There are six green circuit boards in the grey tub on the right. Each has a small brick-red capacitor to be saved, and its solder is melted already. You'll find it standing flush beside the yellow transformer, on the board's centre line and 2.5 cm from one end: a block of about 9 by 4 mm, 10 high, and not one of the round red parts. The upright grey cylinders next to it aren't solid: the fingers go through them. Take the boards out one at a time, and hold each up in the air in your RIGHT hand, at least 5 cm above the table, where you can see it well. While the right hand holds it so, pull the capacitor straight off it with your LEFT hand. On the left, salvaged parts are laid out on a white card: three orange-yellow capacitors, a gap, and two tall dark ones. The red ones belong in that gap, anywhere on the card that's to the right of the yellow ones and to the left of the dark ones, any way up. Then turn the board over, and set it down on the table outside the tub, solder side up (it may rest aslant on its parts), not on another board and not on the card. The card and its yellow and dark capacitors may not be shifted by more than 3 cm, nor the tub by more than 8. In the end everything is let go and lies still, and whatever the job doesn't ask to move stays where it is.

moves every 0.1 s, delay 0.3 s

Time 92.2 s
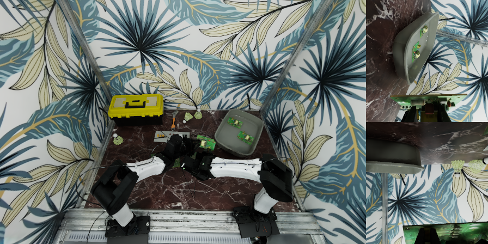C550 R530683355532544584407499536007 L523678362576533556513408537021

L500501501
L500501503
L500501502
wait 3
L500501500500500501479
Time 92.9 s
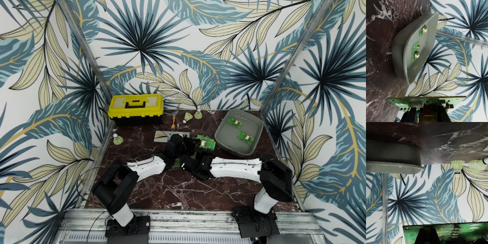C550 R530683355532544584407499536007 L523678363576533556513408537021

L500501500500500501478
L498499498500500500493
L496498495501499500494
L492496490501499500494
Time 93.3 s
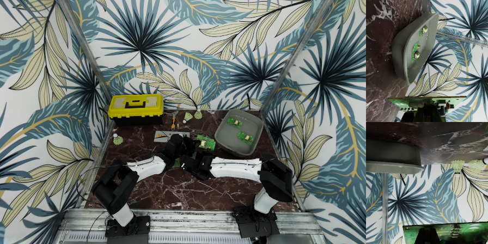C550 R530683355532544584407499536007 L523678363576533556513408537007

L487494484501499500494
L483491481502499499494
L482490480
L485490484
